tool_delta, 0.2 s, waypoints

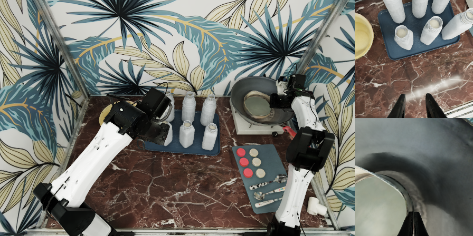R 488 756 687, 1 80 60, 100 3 -5, 3. L -63 594 390, 16 89 42, 94 1 -35, 29. Camera 884, 1 79 61, 100 -1 0

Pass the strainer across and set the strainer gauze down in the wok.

R484509510499495505497 L499500500500499500501
